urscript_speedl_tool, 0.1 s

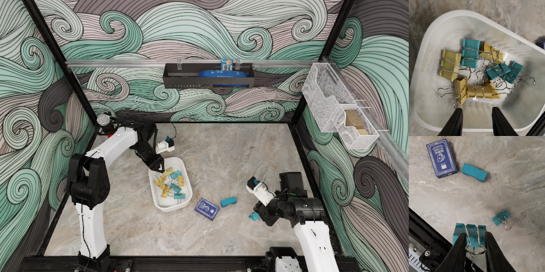R 189 724 302, -34 86 38, 75 1 66, 20. L -198 787 503, 33 94 -10, 61 -30 -74, 36. Camera 893, 0 75 66, 100 0 0

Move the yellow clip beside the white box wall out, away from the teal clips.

speedl(in_tool([0.000, 0.000, 0.000, 0.00, 0.00, 0.00]), a=5) # right
rq_move(255) # right
speedl(in_tool([-0.003, 0.003, 0.004, 0.00, 0.00, 0.00]), a=5) # left
rq_move(157) # left
